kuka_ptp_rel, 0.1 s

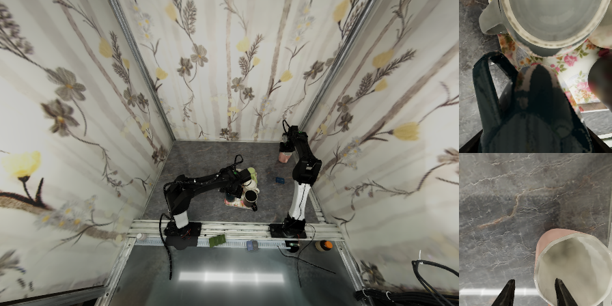R joints -8 132 129 -67 -3 -8, 522 -372 133, 33 0 -95, -1 -100 -1, 39. L joints -59 101 80 -66 -4 -43, 184 29 105, 11 0 -99, -29 -96 -4, 80. Camera -148 49 877, 65 0 -76, 1 -100 2

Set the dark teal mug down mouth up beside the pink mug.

R: PTP_REL {A1 0.17, A2 -0.83, A3 0.15, A4 -1.79, A5 -2.29, A6 1.88}
R: GRIP(40.1)
L: PTP_REL {A1 -0.18, A2 -4.53, A3 -2.18, A4 1.94, A5 -1.68, A6 4.74}
L: GRIP(39.5)
